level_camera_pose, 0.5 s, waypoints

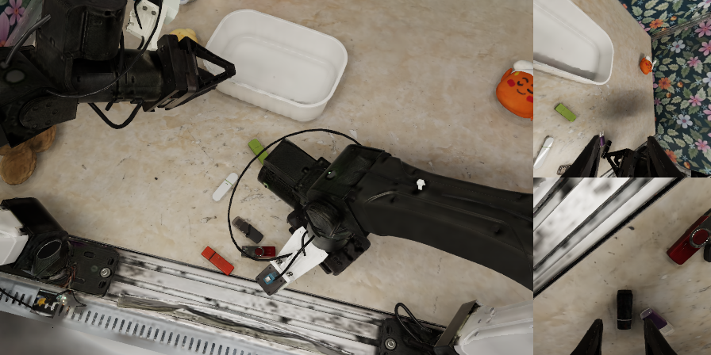R 84 687 185, 0 100 0, -64 0 77, 36. L -65 505 368, 79 49 36, 57 -80 -18, 42. Camera 733, 0 92 40, 100 0 0
R521672296500600500436500577036 L484626342579549536557420482042

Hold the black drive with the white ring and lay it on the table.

R521675297500600501437499578036
